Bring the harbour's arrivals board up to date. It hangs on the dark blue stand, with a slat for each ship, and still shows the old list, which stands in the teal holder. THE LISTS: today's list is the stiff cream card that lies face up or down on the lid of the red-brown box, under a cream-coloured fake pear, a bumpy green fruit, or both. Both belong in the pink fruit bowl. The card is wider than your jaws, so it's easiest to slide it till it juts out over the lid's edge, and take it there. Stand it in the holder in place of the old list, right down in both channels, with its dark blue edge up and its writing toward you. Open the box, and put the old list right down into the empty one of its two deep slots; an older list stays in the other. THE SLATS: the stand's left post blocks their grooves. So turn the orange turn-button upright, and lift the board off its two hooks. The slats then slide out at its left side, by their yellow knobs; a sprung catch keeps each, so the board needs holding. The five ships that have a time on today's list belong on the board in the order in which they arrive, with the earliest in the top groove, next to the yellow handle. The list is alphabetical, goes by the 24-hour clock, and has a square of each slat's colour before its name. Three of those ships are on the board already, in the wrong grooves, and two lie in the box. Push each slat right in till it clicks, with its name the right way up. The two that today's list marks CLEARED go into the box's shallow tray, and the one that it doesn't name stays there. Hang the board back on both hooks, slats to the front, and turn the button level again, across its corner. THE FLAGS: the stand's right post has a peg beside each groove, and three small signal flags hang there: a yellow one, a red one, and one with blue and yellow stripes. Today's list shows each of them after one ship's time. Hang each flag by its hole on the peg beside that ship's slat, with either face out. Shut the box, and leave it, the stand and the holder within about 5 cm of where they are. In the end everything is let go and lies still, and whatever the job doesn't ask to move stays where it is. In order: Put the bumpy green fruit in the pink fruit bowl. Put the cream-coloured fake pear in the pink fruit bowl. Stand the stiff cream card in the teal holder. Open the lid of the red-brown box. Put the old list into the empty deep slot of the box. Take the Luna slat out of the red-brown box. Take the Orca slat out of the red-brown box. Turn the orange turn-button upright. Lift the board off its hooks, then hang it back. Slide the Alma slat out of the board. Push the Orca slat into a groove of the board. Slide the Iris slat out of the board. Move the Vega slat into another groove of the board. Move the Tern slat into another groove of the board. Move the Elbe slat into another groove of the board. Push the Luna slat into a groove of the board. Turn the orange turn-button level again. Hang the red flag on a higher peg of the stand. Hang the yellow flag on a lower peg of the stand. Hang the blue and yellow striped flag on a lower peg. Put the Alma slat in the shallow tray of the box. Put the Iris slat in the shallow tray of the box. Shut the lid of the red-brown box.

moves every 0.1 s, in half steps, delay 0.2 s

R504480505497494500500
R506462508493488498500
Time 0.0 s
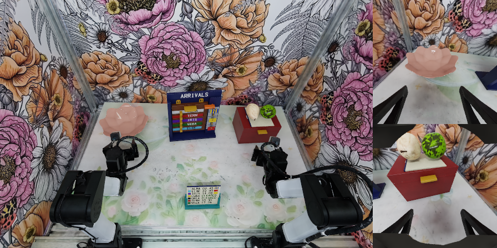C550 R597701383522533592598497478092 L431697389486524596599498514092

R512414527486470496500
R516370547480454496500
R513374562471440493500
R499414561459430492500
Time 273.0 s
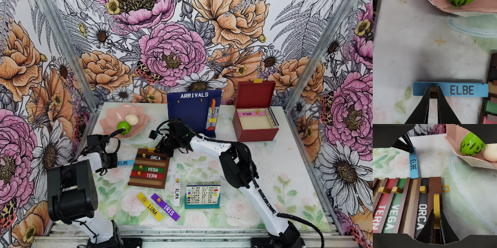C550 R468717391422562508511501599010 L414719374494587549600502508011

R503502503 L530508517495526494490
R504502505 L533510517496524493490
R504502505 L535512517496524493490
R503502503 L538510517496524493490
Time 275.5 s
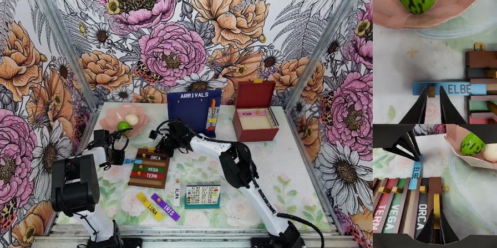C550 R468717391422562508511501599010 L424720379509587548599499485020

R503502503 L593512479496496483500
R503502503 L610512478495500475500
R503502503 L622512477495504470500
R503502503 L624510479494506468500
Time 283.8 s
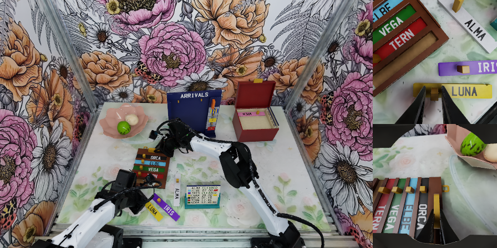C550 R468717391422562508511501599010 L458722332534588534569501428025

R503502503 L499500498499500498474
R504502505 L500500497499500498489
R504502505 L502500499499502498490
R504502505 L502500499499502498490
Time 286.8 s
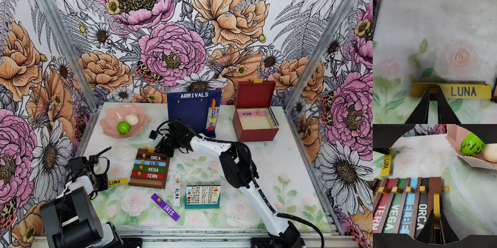C550 R468717391422562508511501599010 L410722348494589545599498515011

R504502505 L494492508504496505490
R504502505 L494492505504496505490
R504502505 L494492505504498505490
R504502505 L494492505
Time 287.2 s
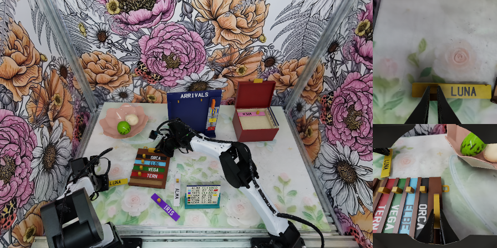C550 R468717391422562508511501599010 L411722348494589546599499516011

R504502505 L495492507
R503502503 L497494505
R503502503 L497496503
R503502503
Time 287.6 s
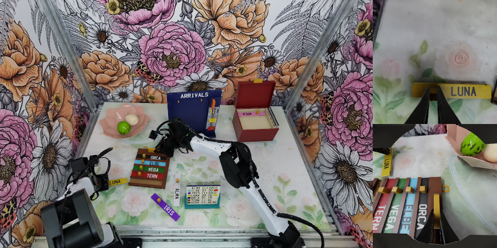C550 R468717391422562508511501599010 L410722349492588547599500516011

R504502505
R504502505
R504502505
R504502505 L504498499
R504502505 L509498498
R504502505 L513498497500498500490
R504502505 L518502493
R504502505 L518504490
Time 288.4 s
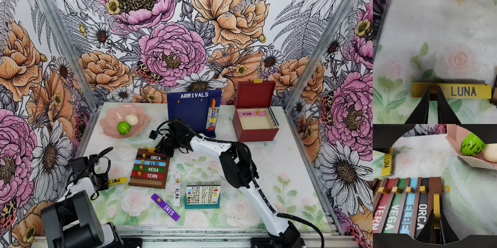C550 R468717391422562508511501599010 L410721349491587548599501516011

R504502505 L515504490
R503502503 L511504491497500497490
R503502503 L507506489496504498490
R503502503 L505508490496510498490
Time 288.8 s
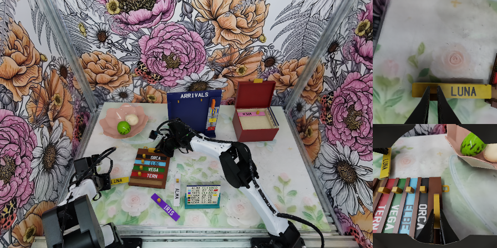C550 R468717391422562508511501599010 L412720349491587549599501517011

R504502505 L507508489495514497490
R504502505 L512506492495518497490
R504502505 L516506497495520497490
R504502505 L520504504496522495490
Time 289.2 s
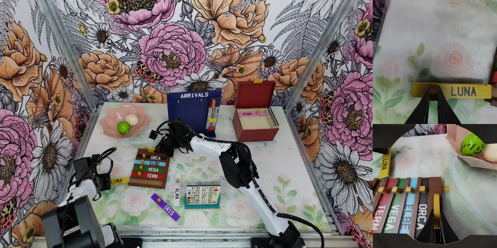C550 R468717391422562508511501599010 L412720349491587549599502515011

R504502505 L521502509496522495490
R504502505 L523502512496524495490
R504502505 L527502514496524495490
R504502505 L530504514495524494490
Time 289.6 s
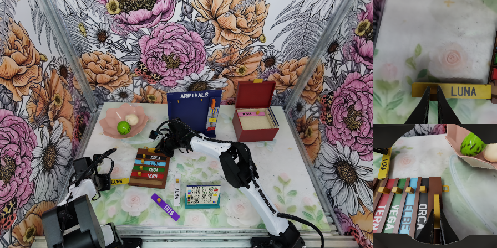C550 R468717391422562508511501599010 L412720349493587549600503509011

R504502505 L533506514495524494490
R503502503 L529506512495522494490
R503502503 L529504512496522493490
R503502503 L527504514498520494490
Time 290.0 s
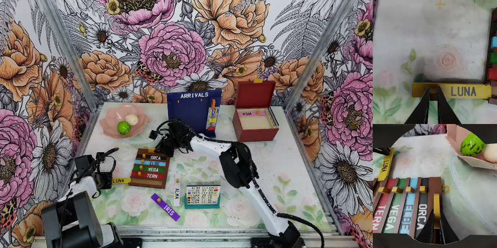C550 R468717391422562508511501599010 L414720352496587549600503502011

R504502505 L526504512498520494490
R504502505 L523502509496516495490
R504502505 L516502507496512495490
R504502505 L514502504496510495490
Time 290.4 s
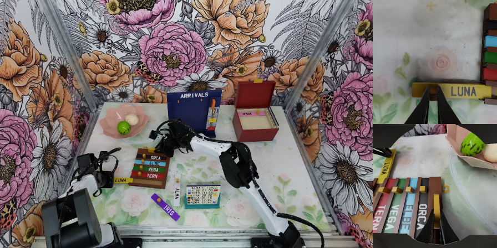C550 R468717391422562508511501599010 L416720353500587549600503496011

R504502505 L511502504496508495490
R504502505 L510502502496508495490
R503502503 L510502502496508495490
R503502503 L510500502499506496490
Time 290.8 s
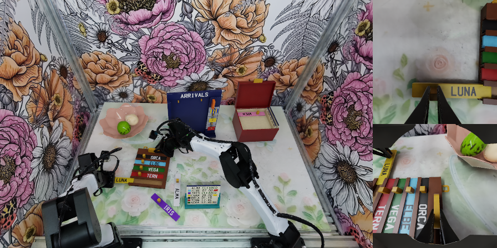C550 R468717391422562508511501599010 L417720354501587549600503494011

R503502503 L507500499499504496490
R504502505 L506500498
R504502505 L507500499
R504502505 L506500498
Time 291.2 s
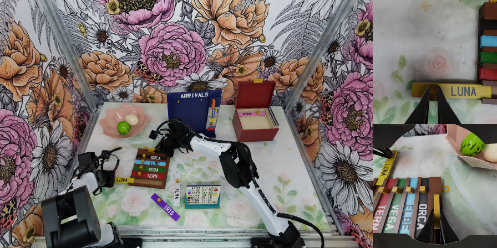C550 R468717391422562508511501599010 L417720354502588548600502492011

R504502505 L506500498
R504502505 L506500498
R504502505 L506500498
R504502505 L506500498
R504502505 L506502498
R504502505 L504502499
R504502505 L504502499
R504502505 L513502500500504497514
R504502505 L521502500500504497508
R504502505 L540502498500504497506
R504502505 L543502498500498503500
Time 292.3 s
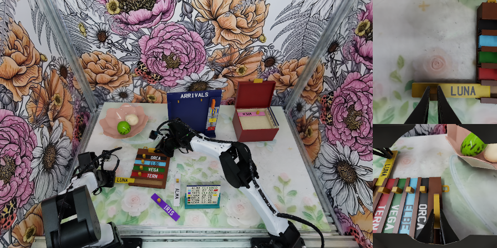C550 R468717391422562508510501599010 L418720354504588548600501491012

R504502505 L546502495501492504500
R504502505 L551508489500488503500
R504502505 L545510488498484504500
R504502505 L539508490500480506500
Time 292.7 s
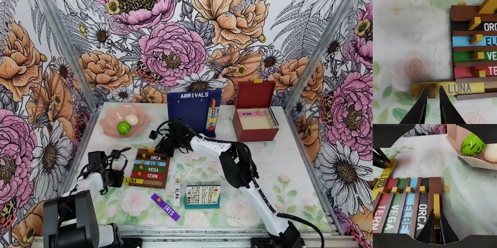C550 R468717391422562508510501599010 L431720354514587547598494482019

R504502505 L535506494501478507500
R504502505 L531506497502478509500
R502502506 L526506499504476507500
R504502505 L523506502505476509500
